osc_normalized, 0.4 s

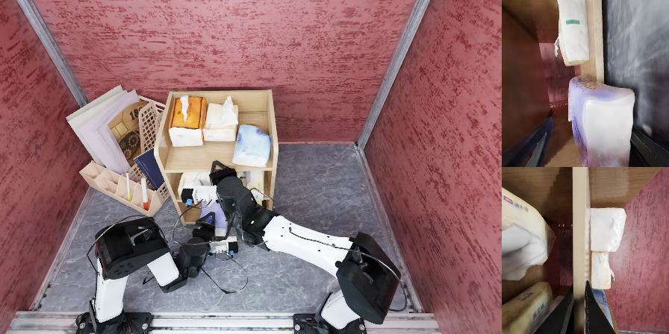R 350 14 318, 93 37 -9, 8 3 100, 14. L 308 53 53, 94 -23 -26, -25 6 -97, 87. Camera -139 -87 905, 64 1 -77, 1 -100 0

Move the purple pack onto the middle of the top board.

[0.000, 0.000, 0.000, 0.000, 0.000, 0.000, 0.83, -0.001, 0.001, 0.000, 0.001, -0.002, 0.002, -0.39]
